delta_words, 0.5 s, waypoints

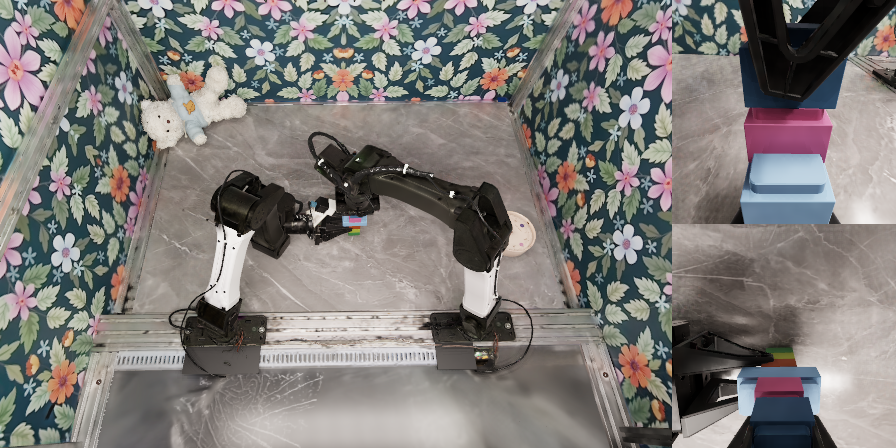R 48 838 472, 1 98 21, 100 -2 5, 30. L 27 918 470, 100 8 3, 3 -3 -100, 30. Camera 959, 0 89 46, 100 0 0

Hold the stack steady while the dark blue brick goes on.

R left 1 up 2 tipleft 1 close 30 L right 0 close 30
